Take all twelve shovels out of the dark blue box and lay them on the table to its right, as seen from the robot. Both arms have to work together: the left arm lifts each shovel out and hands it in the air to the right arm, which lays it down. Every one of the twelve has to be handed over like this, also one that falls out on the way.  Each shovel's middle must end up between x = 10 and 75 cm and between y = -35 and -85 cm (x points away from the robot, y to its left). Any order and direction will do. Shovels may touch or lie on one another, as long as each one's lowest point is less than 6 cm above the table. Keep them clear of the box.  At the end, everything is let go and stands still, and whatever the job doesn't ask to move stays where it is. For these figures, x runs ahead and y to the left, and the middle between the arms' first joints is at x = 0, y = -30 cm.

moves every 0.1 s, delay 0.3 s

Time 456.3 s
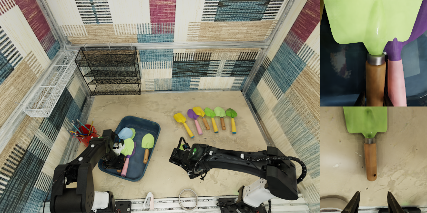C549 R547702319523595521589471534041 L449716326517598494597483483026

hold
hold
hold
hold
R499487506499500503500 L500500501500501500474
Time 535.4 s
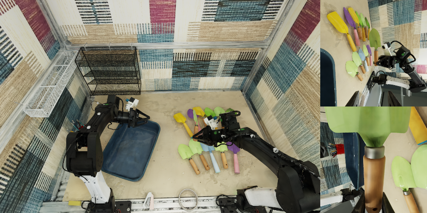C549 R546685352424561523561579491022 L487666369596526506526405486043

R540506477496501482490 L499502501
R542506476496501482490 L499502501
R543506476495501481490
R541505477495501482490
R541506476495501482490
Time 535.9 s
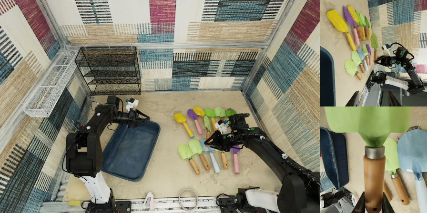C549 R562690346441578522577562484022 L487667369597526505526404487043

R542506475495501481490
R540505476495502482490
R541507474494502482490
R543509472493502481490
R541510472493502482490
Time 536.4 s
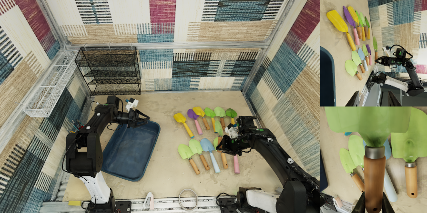C549 R577694341461590520588543479022 L487667369597526505526404487043

R541512470492502482490
R542513468491502481490
R539512470491502482490
R540513470491502482490
R541514470491502482490
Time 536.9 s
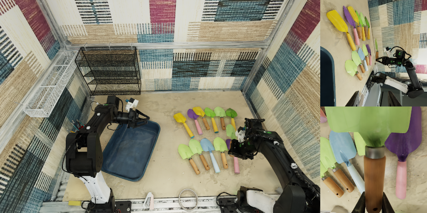C549 R592697336483597518594522473022 L487667369597526505526404487043

R537512472492502484490
R530515476494501486490
R524517481495501488490
R520518484496501490490
R514511488497501493490
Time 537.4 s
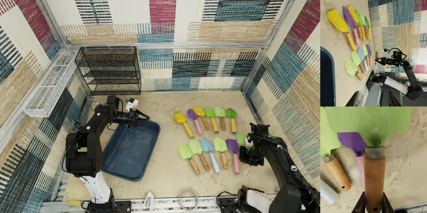C549 R607703328504599510595500468022 L487667369597526505526404487043

R509510491498501496490
R505511492
R503514491
R501514490497501500490
R501512491497501500490
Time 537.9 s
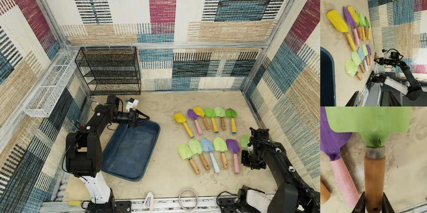C549 R613708326514599509594490468022 L487667369597526506526404486043

R501511491
R501511491497501500490
R501511490497501500490
R501508490497501500490
R501505490497501500490
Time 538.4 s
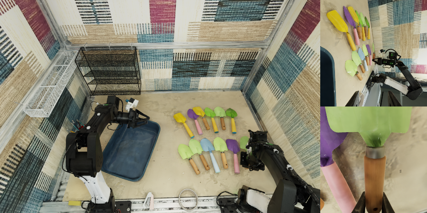C549 R613712326514599509594490468022 L487667369597526505526404487043

R501503490496501500490
R501503489496501500490
R500503489496501500490
R499502490497501500490
R499500494
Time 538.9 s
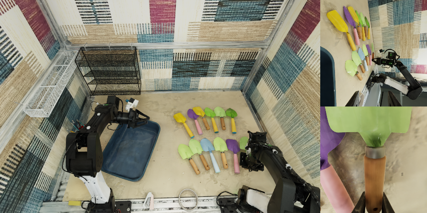C549 R613714326515598510594489468022 L487667369597526505526404487043

R499499497
hold
hold
hold
hold
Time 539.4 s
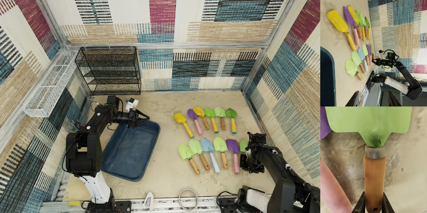C549 R613715324515599506594488468022 L487667369597526505526404487043

R500500501500500500520
R500500501500500500520
R500500501500500500518
hold
hold
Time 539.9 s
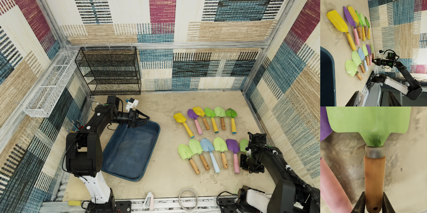C549 R613714324515599507594488468032 L487667369597526505526404487043

hold
R500499500
R500498500
R499490500
R497482499
R495467499
R493456498
R494449496
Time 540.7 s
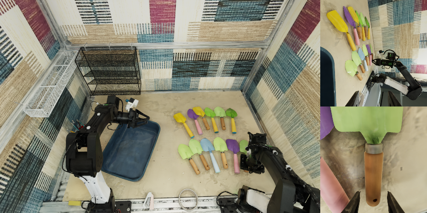C549 R613714324515599506594488467041 L487667369597526506526404487043

R495447492497500501500
R496448490495500501500
R496448489495500502500
R496466488495500502500
R496485488494500502500
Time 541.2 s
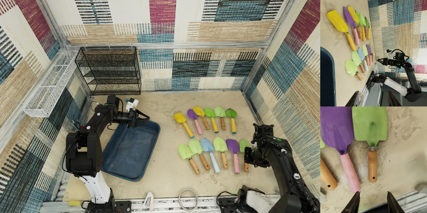C549 R613695326516598511593489466041 L487667369597526506526404487043

R495500488493499502500
R496502491495499502500
R498501495
R498500497
hold
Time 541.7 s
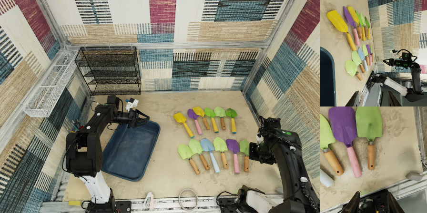C549 R612684324515598509594488467041 L487667369597526506526404487043

hold
hold
hold
hold
R500499502
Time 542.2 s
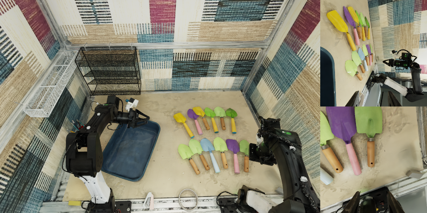C549 R612685323515599506594488467041 L487667369597526506526404487043

R500499502
hold
hold
hold
hold
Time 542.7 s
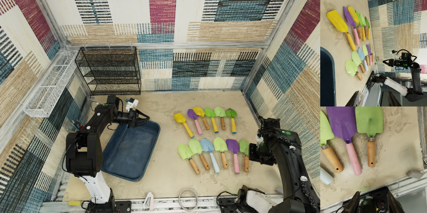C549 R612685323514599506594489467041 L487667369597526506526404487043

hold
hold
hold
hold
hold
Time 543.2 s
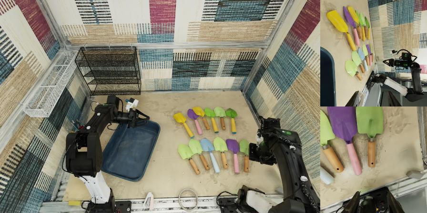C549 R611684323514599507594489467041 L487667369597526506526404487043

hold
hold
hold
hold
hold
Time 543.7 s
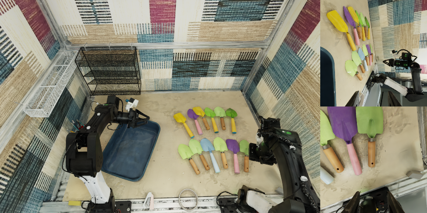C549 R611684323514599507594489467041 L487667369597526506526404487043

done
